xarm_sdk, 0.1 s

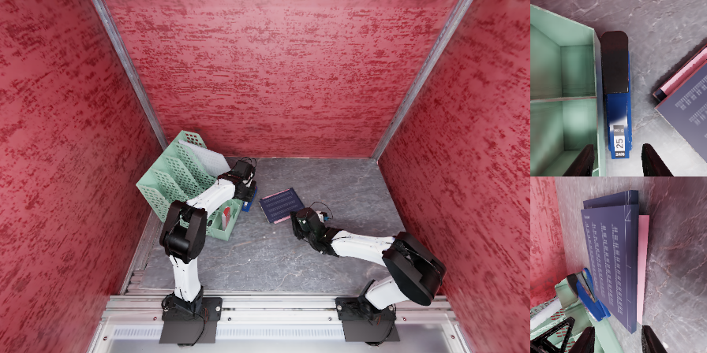R 323 -71 81, 73 31 -61, -57 -22 -79, 36. L 433 136 95, 43 -14 -89, -32 -95 -1, 37. Camera -120 64 894, 64 -1 -77, 0 -100 1
right.set_servo_cartesian([322.8, -70.7, 80.7, -127.7, 1.1, -67.6])
right.set_gripper_position(347)
left.set_servo_cartesian([433.1, 136.5, 94.9, -179.5, -26.9, -18.6])
left.set_gripper_position(361)

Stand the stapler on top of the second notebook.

right.set_servo_cartesian([319.8, -74.3, 76.0, -129.3, -0.4, -67.2])
right.set_gripper_position(349)
left.set_gripper_position(351)
